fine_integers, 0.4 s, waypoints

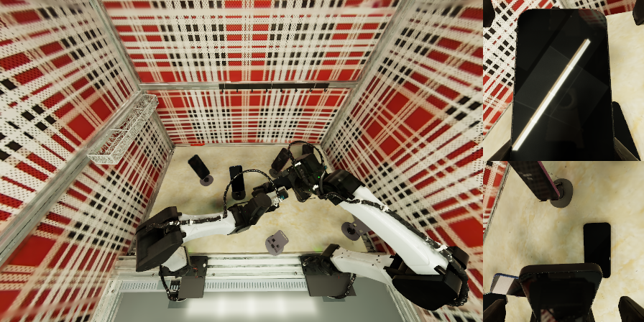R 276 -160 259, 59 9 -80, -65 -55 -53, 93. L 269 -83 191, 76 -56 -33, -64 -54 -55, 72. Camera -53 54 799, 63 0 -77, 0 -100 0
27622,-15995,25949,-23731,12358,-7075,9279,26884,-8278,19129,20711,-15074,18094,7156

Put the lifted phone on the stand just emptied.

28067,-15751,25369,-23729,12124,-6962,9344,26884,-8278,19129,20705,-15064,18102,3107
